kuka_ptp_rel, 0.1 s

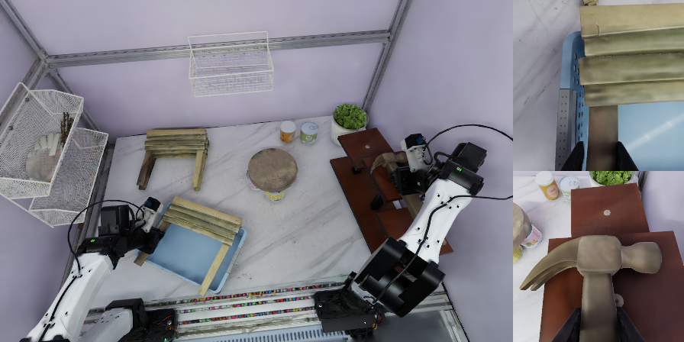R joints -48 75 74 -60 -34 -43, 274 -463 253, 68 8 -73, 8 -100 -4, 27. L joints 0 57 33 -36 15 24, 244 254 105, 48 -27 -84, -49 -87 0, 26. Camera -121 -43 913, 57 -3 -82, -10 -99 -3

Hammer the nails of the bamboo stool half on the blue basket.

R: PTP_REL {A1 3.11, A2 0.88, A3 2.84, A4 -2.15, A5 -0.56, A6 4.27}
R: GRIP(0.0)
L: PTP_REL {A1 -3.78, A2 2.60, A3 3.59, A4 -0.60, A5 -1.43, A6 -1.88}
L: GRIP(0.0)
